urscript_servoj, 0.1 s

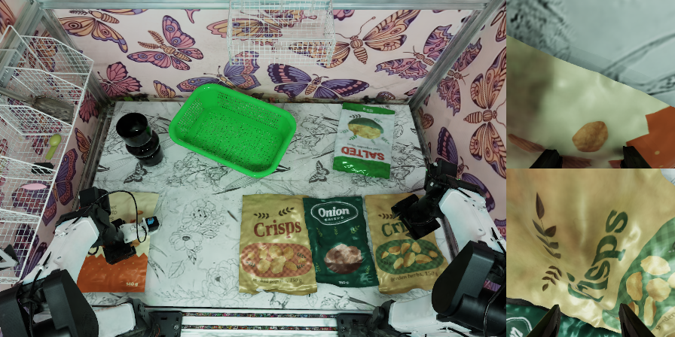R joints -20 96 63 -59 0 42, 264 -405 66, -1 1 -100, -89 -46 0, 54. L joints 20 84 43 -51 -1 82, 198 380 35, -2 0 -100, -88 -47 2, 46. Camera 19 14 897, 45 1 -89, 1 -100 0
servoj([-0.3570, 1.6692, 1.1075, -1.0252, 0.0068, 0.7288]) # right
rq_move(110) # right
servoj([0.3539, 1.4623, 0.7566, -0.8865, -0.0237, 1.4387]) # left
rq_move(129) # left

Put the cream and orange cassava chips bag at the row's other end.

rq_move(109) # right
servoj([0.3507, 1.4915, 0.7331, -0.8293, -0.0178, 1.4558]) # left
rq_move(134) # left
